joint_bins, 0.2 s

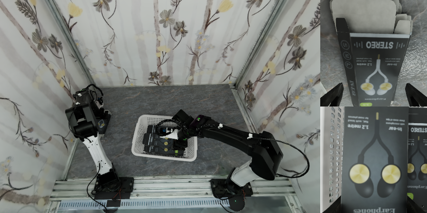R joints 50 89 67 -47 -14 -33, 191 -8 121, 3 42 -91, 100 -7 0, 71. L joints 25 125 100 -67 2 24, 377 477 45, -2 -1 -100, -1 -100 1, 94. Camera -155 44 883, 61 3 -79, 2 -100 -2

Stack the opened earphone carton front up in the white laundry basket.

128 128 127 128 128 128 162 128 129 130 127 128 128 255
